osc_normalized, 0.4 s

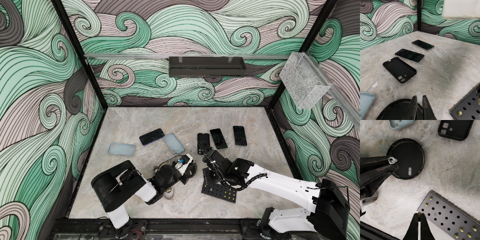R 201 -64 123, 36 28 -89, 27 -94 -19, 4. L 257 2 115, 63 -74 -21, -76 -65 -1, 9. Camera -135 62 908, 64 0 -77, 0 -100 0

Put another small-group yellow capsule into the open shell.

[0.227, 0.037, 0.122, 0.116, 0.038, 0.394, 0.94, 0.000, 0.000, 0.000, 0.000, 0.000, 0.000, 0.84]
